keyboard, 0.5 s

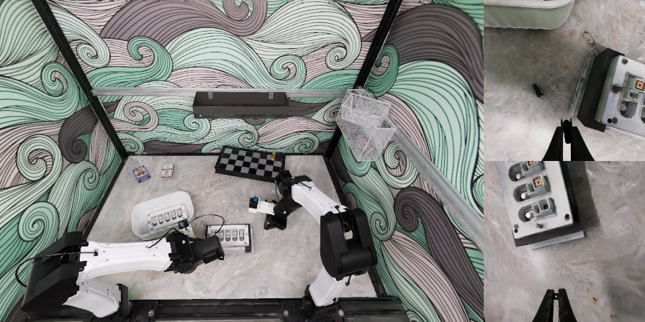R 102 754 384, -43 90 -12, 20 22 95, 6. L -155 777 301, -7 86 51, 93 -13 35, 8. Camera 854, 1 72 69, 100 -1 0

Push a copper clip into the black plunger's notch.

R> a30 r35 w27 k13 e13 j5 x6 L> d19 r33 w20 i3 e20 l5 x8
